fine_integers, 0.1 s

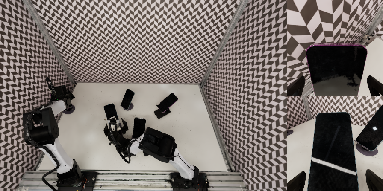R 310 139 79, 91 36 -22, 37 -93 1, 98. L 466 534 124, 52 64 -56, 77 -64 -1, 98. Camera -96 -47 869, 63 0 -78, 1 -100 1
30977,13852,7879,-22465,-4421,-18030,9840,46632,53419,12425,-22321,-10484,-11815,9812

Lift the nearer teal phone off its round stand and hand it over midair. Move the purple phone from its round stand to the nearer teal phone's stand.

31290,14404,8166,-22462,-4496,-18029,9840,47297,54011,12785,-22250,-10387,-12029,9811
